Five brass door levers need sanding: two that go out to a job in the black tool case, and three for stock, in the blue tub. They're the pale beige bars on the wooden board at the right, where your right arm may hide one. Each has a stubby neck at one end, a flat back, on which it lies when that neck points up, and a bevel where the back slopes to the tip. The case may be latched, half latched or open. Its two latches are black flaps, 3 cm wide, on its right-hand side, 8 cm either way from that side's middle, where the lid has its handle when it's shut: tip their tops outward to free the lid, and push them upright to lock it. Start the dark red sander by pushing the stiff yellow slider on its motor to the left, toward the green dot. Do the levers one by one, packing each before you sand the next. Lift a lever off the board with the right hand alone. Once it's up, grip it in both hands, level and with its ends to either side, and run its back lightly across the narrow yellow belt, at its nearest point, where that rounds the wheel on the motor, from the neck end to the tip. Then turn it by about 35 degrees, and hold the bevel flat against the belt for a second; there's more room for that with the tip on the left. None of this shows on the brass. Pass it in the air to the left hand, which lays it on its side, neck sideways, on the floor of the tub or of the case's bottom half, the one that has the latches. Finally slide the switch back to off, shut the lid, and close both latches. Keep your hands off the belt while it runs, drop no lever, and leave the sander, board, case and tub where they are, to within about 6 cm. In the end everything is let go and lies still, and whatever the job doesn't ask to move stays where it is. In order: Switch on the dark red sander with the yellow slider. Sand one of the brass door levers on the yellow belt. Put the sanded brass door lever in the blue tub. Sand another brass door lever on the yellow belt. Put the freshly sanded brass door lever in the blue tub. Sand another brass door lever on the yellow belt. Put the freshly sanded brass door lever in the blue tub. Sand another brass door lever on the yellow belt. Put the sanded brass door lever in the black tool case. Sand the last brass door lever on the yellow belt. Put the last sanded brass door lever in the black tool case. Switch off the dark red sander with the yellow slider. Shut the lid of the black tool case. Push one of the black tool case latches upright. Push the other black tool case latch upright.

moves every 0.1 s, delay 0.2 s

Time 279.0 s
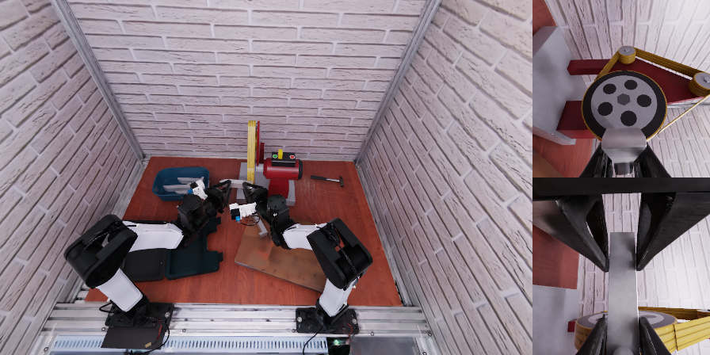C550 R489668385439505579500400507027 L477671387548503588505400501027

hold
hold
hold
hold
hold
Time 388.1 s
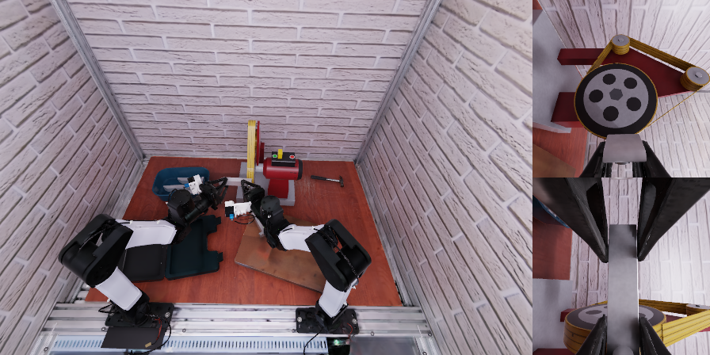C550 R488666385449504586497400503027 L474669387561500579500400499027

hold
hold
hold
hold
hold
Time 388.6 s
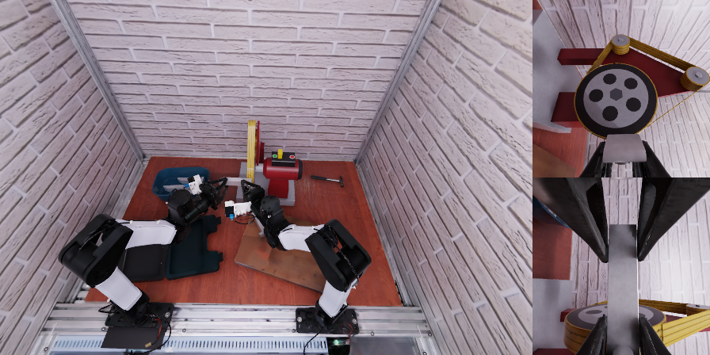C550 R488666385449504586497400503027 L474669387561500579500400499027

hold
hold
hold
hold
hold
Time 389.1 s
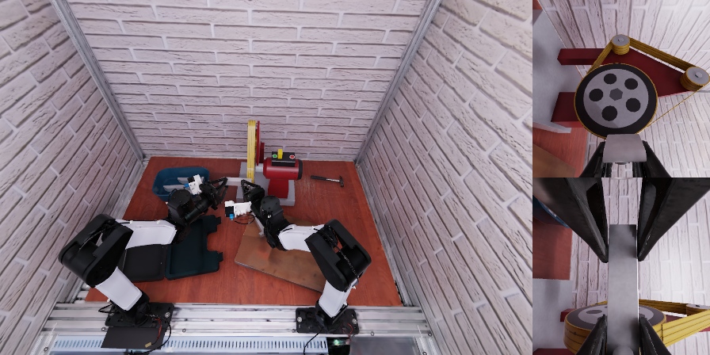C550 R488666385449504586497400503027 L474669387561500579500400499027

hold
hold
hold
hold
hold
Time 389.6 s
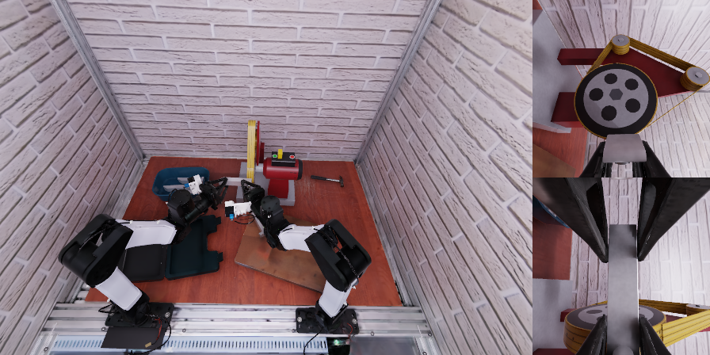C550 R488666385449504586497400503027 L474669387561500579500400499027

hold
hold
hold
hold
hold
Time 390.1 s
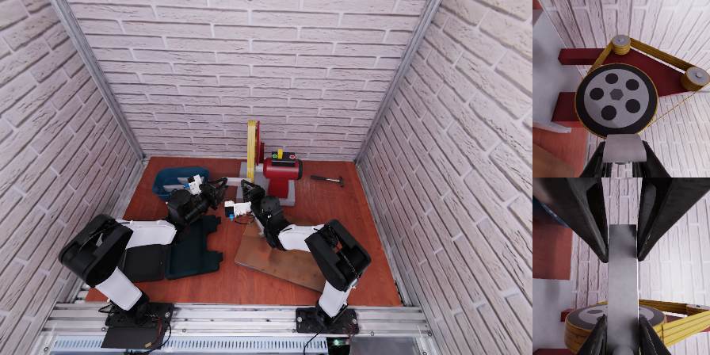C550 R488666385449504586497400503027 L474669387561500579500400499027

hold
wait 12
R504499501 L503499501
R507498501501501500490 L507498502501501500500
R510498501 L510498501
R514498500 L514498501
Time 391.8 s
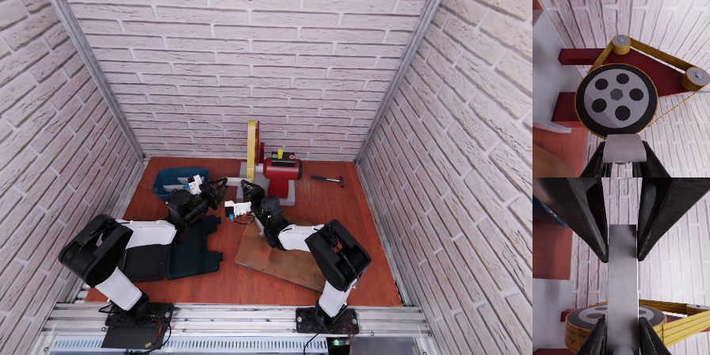C550 R488666385449504586497400503027 L474669387561500579500400499027

R517497500 L517497501
R519496500 L519495501
R521492500503502500490 L520491501504502500500
R522490500504502501490 L521489501504502499500
R522489500504502501490 L521488502505502499500
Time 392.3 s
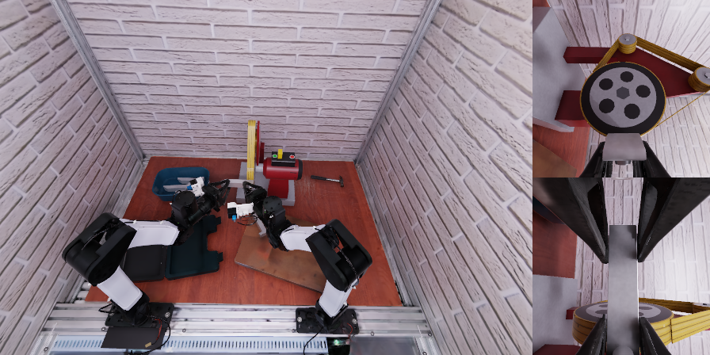C550 R490668385448506585496400505027 L476671387560502580501400502027

R522489500504502501490 L521488502505502499500
R522488500504503501490 L520487502505502499500
R522487500504503501490 L520485502505502499500
R522486500504503501490 L520485503505502499500
R522488500504503501490 L520486503505502500500
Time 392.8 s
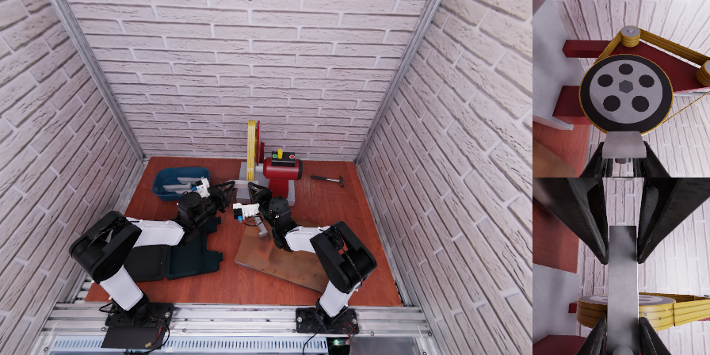C550 R494669385447507585496400505027 L481672386560503580501400503027

R522489500504503501490 L519488504505502500500
R522489499504503501490 L519488504505501500500
R522488500504503501490 L519487505505501499500
R500500500500500500490 L500500500500500500500
R500500500 L500500500
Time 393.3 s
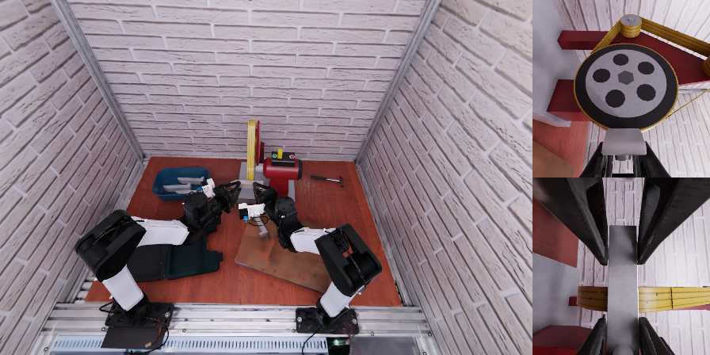C550 R499669385447507585496400506027 L486672386561503579501400503027

R499499499
hold
hold
hold
hold
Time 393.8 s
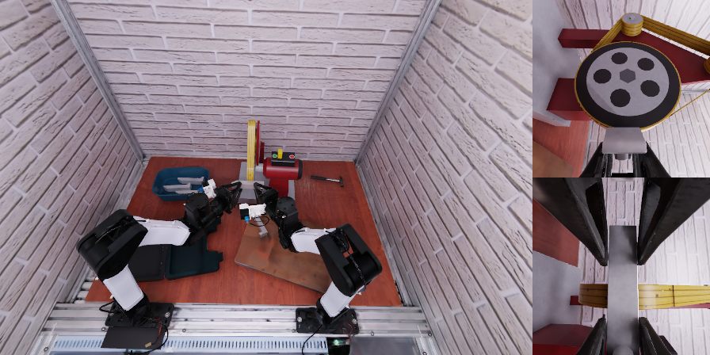C550 R499669385447507585496400506027 L487673385561503579500400503027

hold
hold
hold
hold
hold
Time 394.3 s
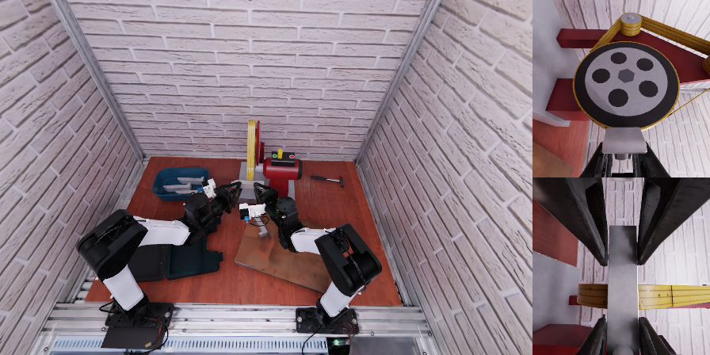C550 R499669385447506585496400505027 L487672386561502579500400503027

hold
L500502500
hold
hold
hold
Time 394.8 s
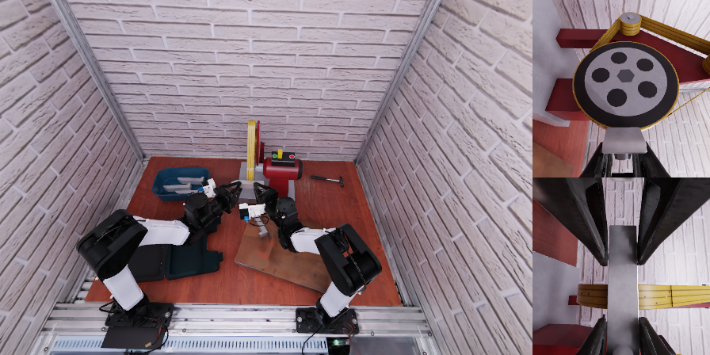C550 R499669385448506585496400505027 L487672386561502579500400502027

hold
hold
hold
L500502500
hold
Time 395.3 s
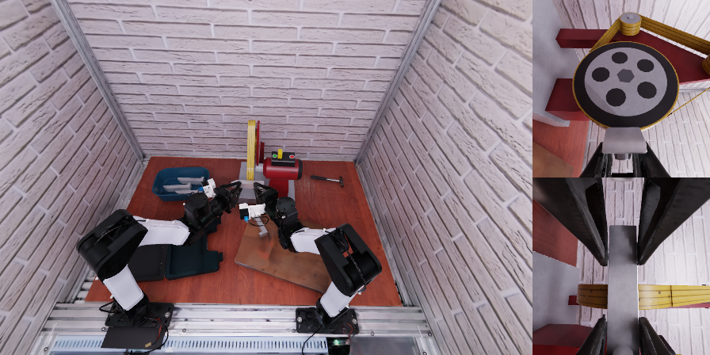C550 R499669385448506585496400505027 L487672386561502579500400502027

hold
hold
hold
hold
hold
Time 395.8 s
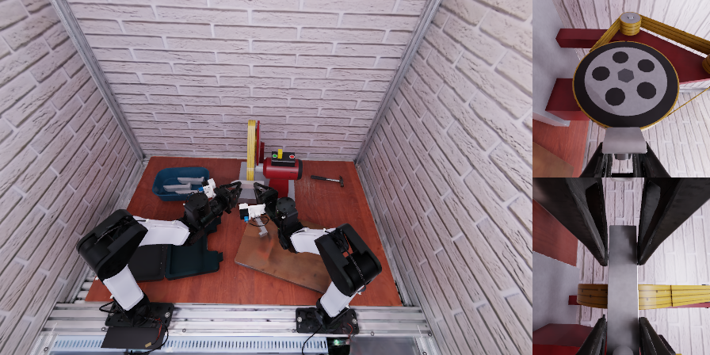C550 R499669385448506585496400505027 L487672385561502579500400502027

hold
hold
hold
hold
hold
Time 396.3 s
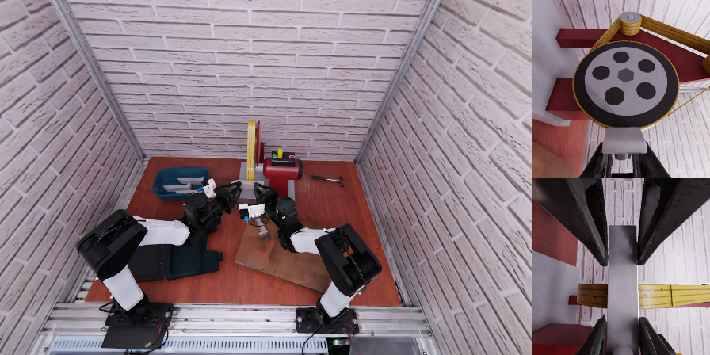C550 R499669385448506585496400505027 L487672385561502579500400502027

hold
hold
hold
hold
hold
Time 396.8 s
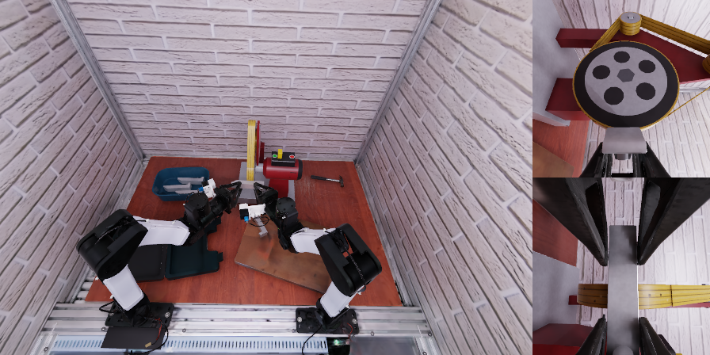C550 R499669385448506585496400505027 L487672385561502579500400502027

hold
hold
hold
hold
hold
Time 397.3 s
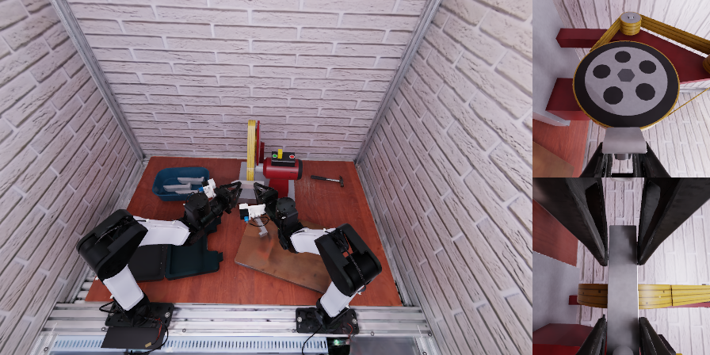C550 R499669385448506585496400505027 L487672385561502579500400502027

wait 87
R501496500 L499496502
R502492500502501501490 L499493504502500501500
R503489500 L500489504
R504485501503500501490 L502485503503500501500
R506484500504500501490 L505484502504500501500
R508480500505500502490 L506481503505499499500
R510479500505501502490 L508478504506499498500
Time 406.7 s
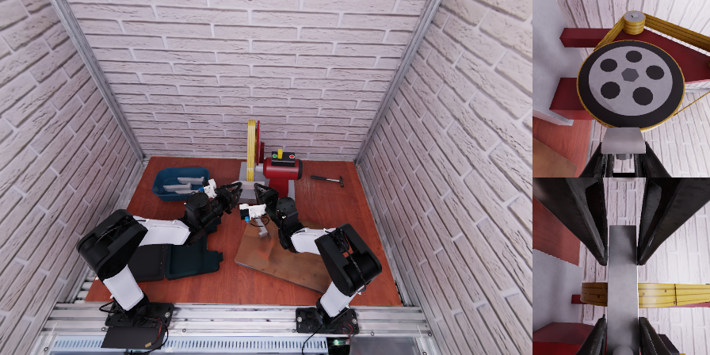C550 R500670385448508585496400506027 L487674385562505579503400504028

R500500500500500500490 L500500500500500500500
R500500500 L500500500
L498501500
hold
hold
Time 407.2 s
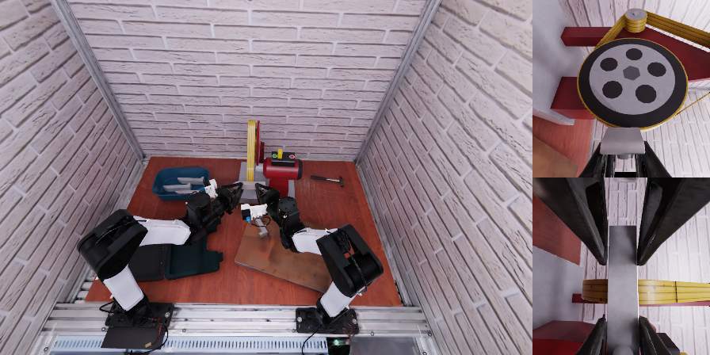C550 R501670385447508584495400507027 L488674385562505579503400504028

hold
L498501500
hold
hold
hold
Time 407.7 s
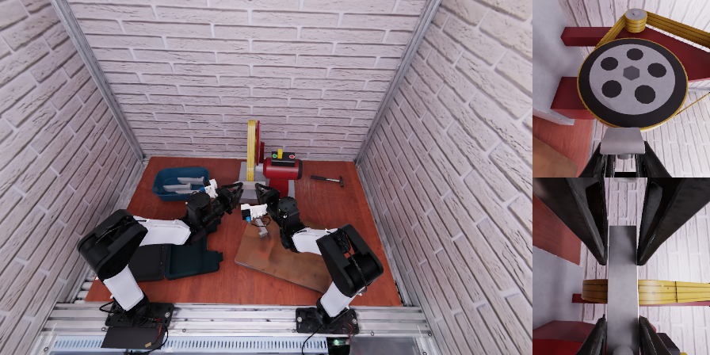C550 R501670385447508584495400507027 L488674385562505579503400504028

hold
hold
hold
hold
hold
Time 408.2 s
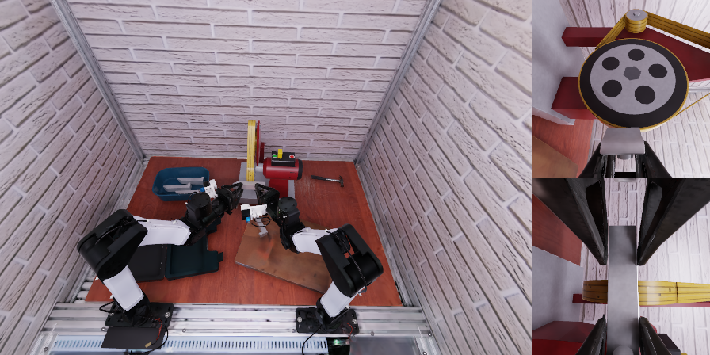C550 R501670385447508584495400507027 L488674385561505579503400504028

hold
R501499501
hold
hold
R501499501
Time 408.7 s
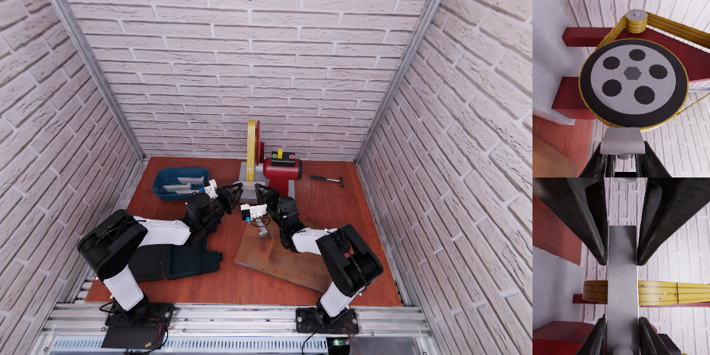C550 R500670385447508584495400507027 L488674385561506579503400504028

hold
R501499501
hold
hold
hold
